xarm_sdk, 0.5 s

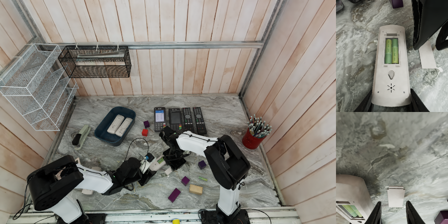R 233 -83 24, -9 18 -98, -78 -63 -4, 35. L 227 17 13, 50 -60 -63, -77 -64 0, 48. Camera -138 -68 891, 64 -1 -77, -2 -100 -1
right.set_servo_cartesian([233.4, -82.9, 24.2, -177.7, 11.4, -50.6])
right.set_gripper_position(325)
left.set_servo_cartesian([227.4, 16.9, 13.3, 179.6, -51.1, -49.9])
left.set_gripper_position(444)

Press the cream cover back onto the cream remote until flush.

right.set_servo_cartesian([229.0, -85.6, 8.3, -180.6, 11.7, -51.1])
right.set_gripper_position(330)
left.set_servo_cartesian([227.2, 16.7, 13.4, 179.6, -51.1, -50.0])
left.set_gripper_position(380)
